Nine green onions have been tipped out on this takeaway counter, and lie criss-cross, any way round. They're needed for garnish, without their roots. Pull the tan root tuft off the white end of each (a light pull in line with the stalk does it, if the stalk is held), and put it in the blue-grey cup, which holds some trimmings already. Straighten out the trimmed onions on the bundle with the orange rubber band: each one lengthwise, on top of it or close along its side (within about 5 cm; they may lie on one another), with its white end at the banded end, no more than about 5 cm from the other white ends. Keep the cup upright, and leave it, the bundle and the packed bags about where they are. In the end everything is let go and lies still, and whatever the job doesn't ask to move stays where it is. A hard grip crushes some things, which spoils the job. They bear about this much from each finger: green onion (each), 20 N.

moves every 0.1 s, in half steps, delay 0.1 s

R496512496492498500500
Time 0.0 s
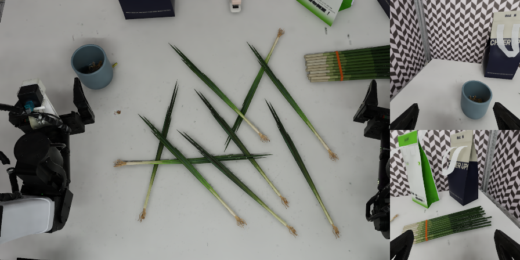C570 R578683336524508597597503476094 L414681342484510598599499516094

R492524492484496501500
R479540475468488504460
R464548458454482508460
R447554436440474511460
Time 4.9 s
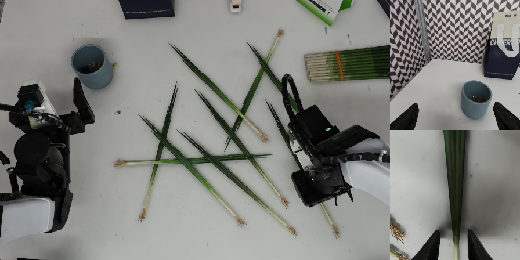C570 R541716294502600498593499536030 L414681342484510598599499516094

R504510502498498498478
R506510500498498498490
R508510496
R508510496
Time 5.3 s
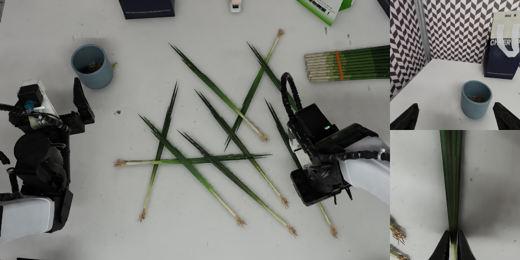C570 R540716295501600498593499536007 L414681342484510598599499516094

R508510496
R508510496
R508510496 L500502500
R510498492496500498500 L518512493492508500500
R511488485494500496500 L535522484484514501500
R511454487 L578530462474532501464
R510420492498500498500 L613534443466548502464
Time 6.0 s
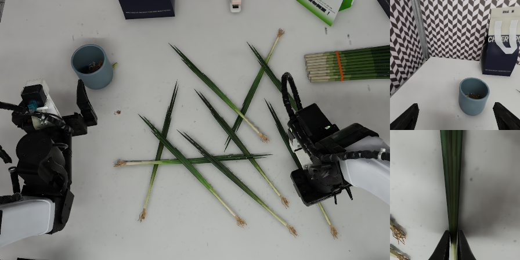C570 R540716294502600497593500536007 L417682341488513598599500513086

R494412510502516500500 L645534427460562504481
R483418523502530500500 L658538420456568506500
R462438540492564496500 L666544416453572512500
R444454551482594495500 L666538418455572516500
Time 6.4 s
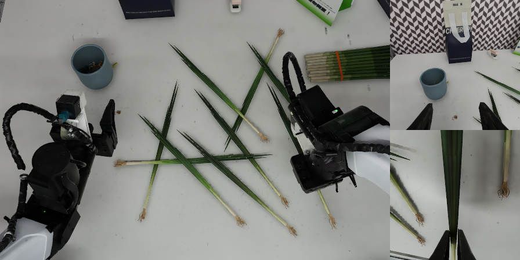C570 R538704300500600500596500529007 L440681331519524595598500480059

R425462566476620495500 L666530418459572518500
R417460570474636497500 L664524416463572522500
R419456572476640499500 L656518418467570524500
R421456568478640501500 L650516423471566525500
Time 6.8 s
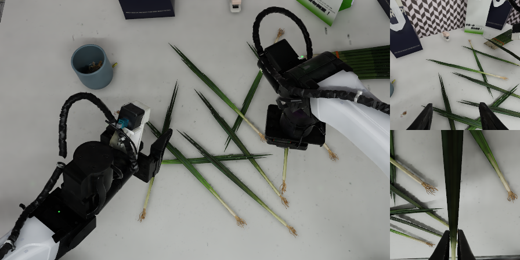C570 R524698317497600495597502476007 L469682319551541575583500444059

R442466545480616501500 L617512440479552521500
R457476528482594499500 L588508458487540517500
R482488501484562497500 L559518487491524514481
R494494490488538497500 L551528510493514512481
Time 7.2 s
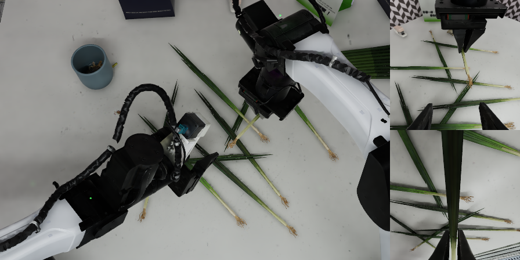C570 R513693330490599494571503430007 L488684310564554555565500424054

R503498482490520494500 L547532520493510512490
R503498484492512494500 L545530522494508510500
R503498486494506496500 L533510514498506504500
R503498488496504496500 L522498507
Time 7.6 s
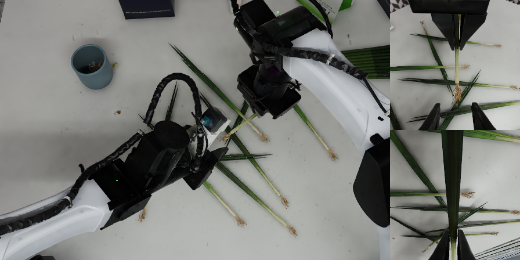C570 R513693329489599492562501422007 L494691314561562550563500422040

R504498490 L512490501
R504498492 L512486501502504498500
R502498496 L512486501502504498500
L512488501502504498500
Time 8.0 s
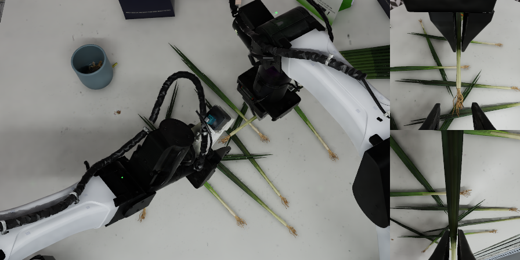C570 R513693328490599491561499421007 L495691314561562549563500422040

L508494500
L504500498
hold
hold
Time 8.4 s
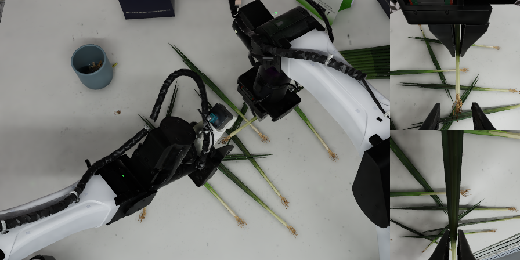C570 R513693328490599490561498421007 L496690314562561549562500421040

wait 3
L502502500
L504502502
L506502502
L504502502
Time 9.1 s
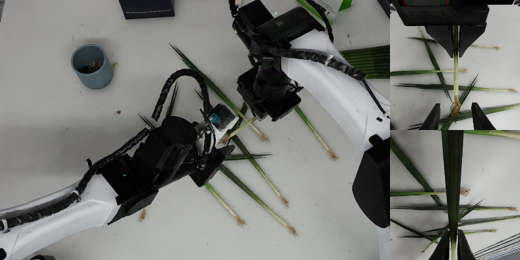C570 R513693328490599490561498421007 L497690314562561549561500421040

hold
hold
L500498504
L500498504
L500498504
hold
L500498504
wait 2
L500496502
L500496502
L500496502
hold
L500498502502500498470
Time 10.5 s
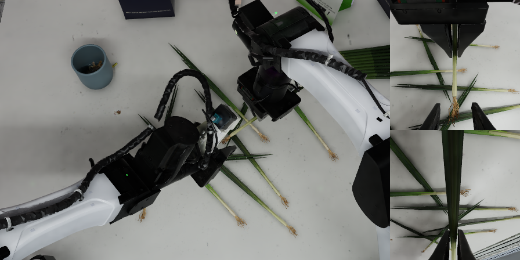C570 R513693328490599490561498421007 L497691314562562548561500421040

L500498502502500498470
L500500500500500500484
hold
hold
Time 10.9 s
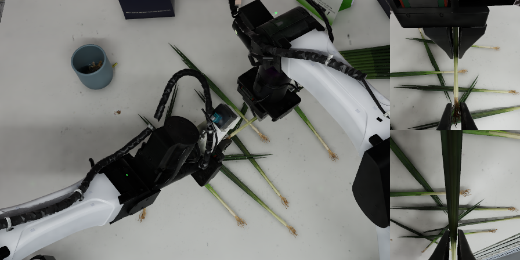C570 R513693328491599490561498421007 L497690315562561549561501421012

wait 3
R500500500 L498502498
R502500502 L498502498
R508502506 L483500487
R517502511 L471500475
R525504519500502500500 L463500470498502502500
R533506526502504498500 L460504468494504504500
R562514545504516494500 L447514486485512515500
R585526558504526492500 L430526499473520525500
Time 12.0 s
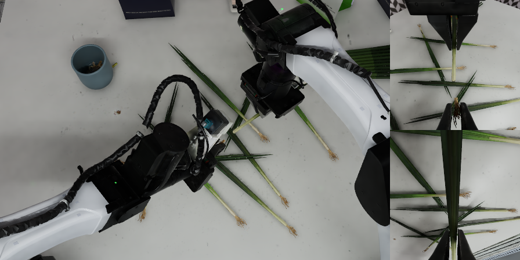C570 R515692330489599491560500420007 L494689312563560548561500421012

R620538574503540488500 L393526533468526540500
R644548585503550484500 L378512552468534546500
R658558591499556482500 L365512564469540556500
R661562592497560480500 L357526559465546562500
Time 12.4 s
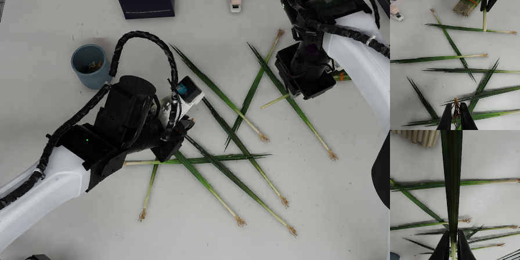C570 R533694341491600497543501410007 L477687326554573541559502419012

R644558585497556482500 L354530551465550566500
R630556576495552484500 L350526547465552566500
R592558550495538488500 L350520545467550566500
R564562531494528492500 L346516549469548568500
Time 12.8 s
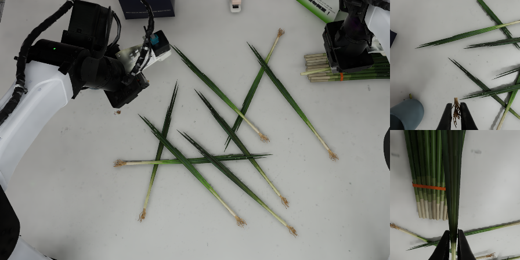C570 R556700358498600503515503401007 L455686346535590528544510411012

R530564503490516494500 L350516547473544565500
R516562497492510496500 L356516547475542561500
R512552493492506496500 L387516529478534549500
R511548487490506496500 L417516514480528537500
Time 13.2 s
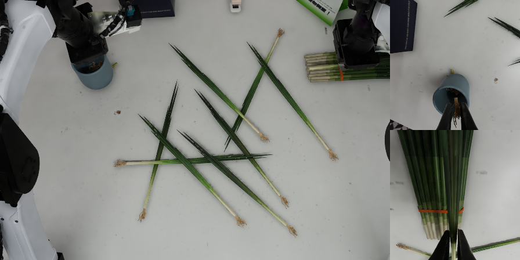C570 R560705360499600502508502400007 L434686365511597523525519405012

R512538489492504496500 L451516486479520523500
R511536487490504496500 L475514475481514515500
R511536485490504496500 L488516469480508509500
R513534487490504496500 L493518470482506505500
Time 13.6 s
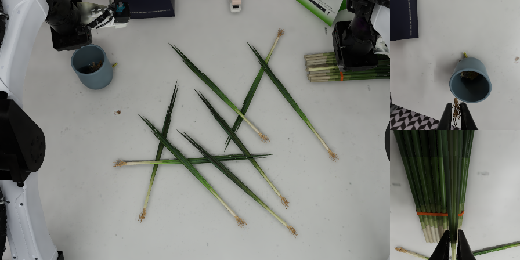C570 R560706361499600502508503400007 L427685369502598521515520403012

R513534487490504496500 L495518472484504503500
R509530488490504496500 L495520472484502503500
R506524490492502498500 L495520472484502503500
R504512494 L497520472484502503500
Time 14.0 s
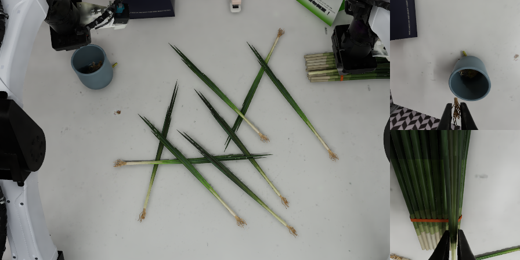C570 R561709360500600500507500400007 L426685369501598520514520403012

R504502496 L497518476486502503500
R504498498 L497516482488502501500
L497510488494500500500
L500504494
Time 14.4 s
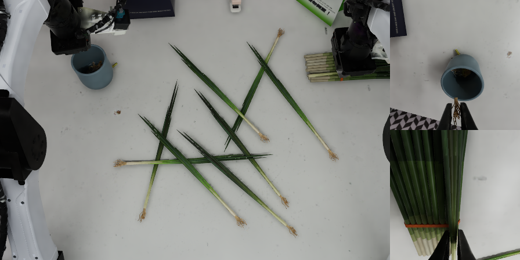C570 R561711359500600498507498400007 L426687366500599514512514402012

hold
L500494502
L500494502
L500494502
L500492502
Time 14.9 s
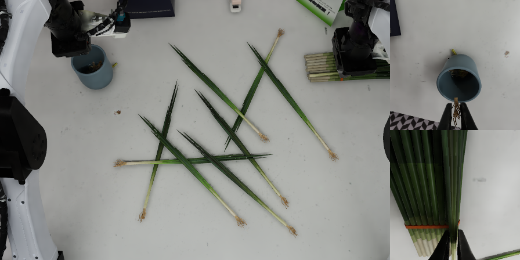C570 R561711359500600498506498400007 L426689365500599512512512402012

L500490504
L500490506
L500490504
L500490504
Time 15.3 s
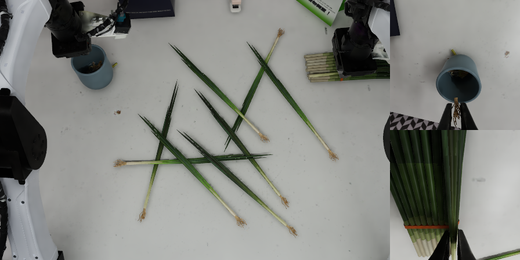C570 R561711359500600498506498400007 L426689365500599513512512402012

L500490502
L500490500
L500490500
L500492500
L500494500
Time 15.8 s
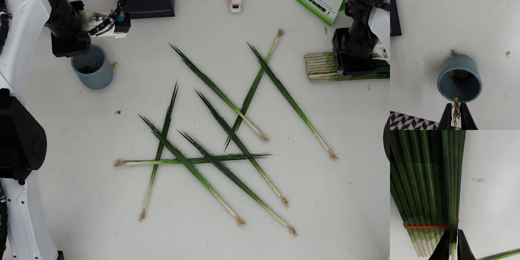C570 R561711359500600498506498400007 L426688365500599513512513402012

hold
hold
hold
hold
R498498500500500500510 L500508500498500500500
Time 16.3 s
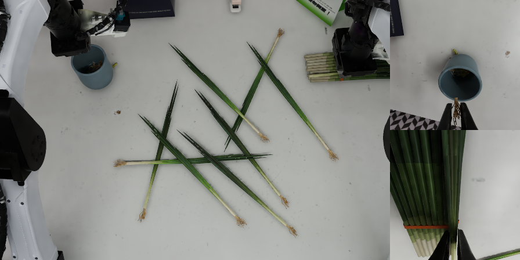C570 R561711359500600498506498400007 L426688365500599514512514402012

R498498500500500500510 L498514500496500500500
R500498500502500500506 L496544500488500501500
R498496502 L496572500482498501500
R498480502506500500500 L494600500474498501500
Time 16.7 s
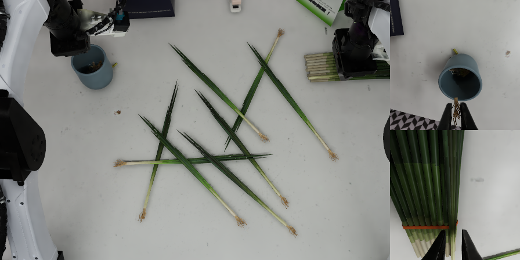C570 R561711359500600497506497400016 L426688365500599514513514402012

R498458508512500499500 L496624498468500502500
R496444508514496499500 L496606498474500501500
R494430508518490501500 L498576494480500501500
R486442497516464499513 L500542496488500501506
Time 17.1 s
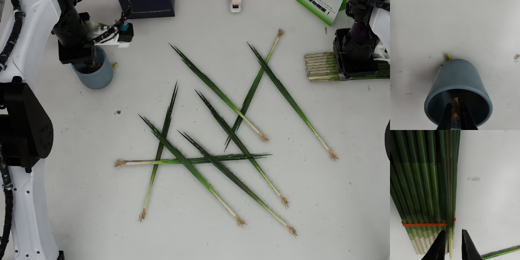C570 R561708358500600498507498400016 L424701365499600503513503401012

R479462485512438497513 L502530498492500500506
R465482472508404494507 L502530496492500500500
R452492468508378492500 L502532496490500500500
R446492467510362492500 L502526496492500500500
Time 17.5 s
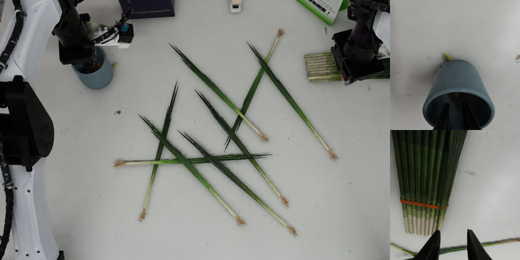C570 R559705353501600500534499406029 L424702366499600503514503401018

R447486471514354493500 L502518496494500500500
R449482472518350493500 L502488494500500500500
R449484474520348495500 L502458494508500500500
R447486475522348495500 L502430494514500499500
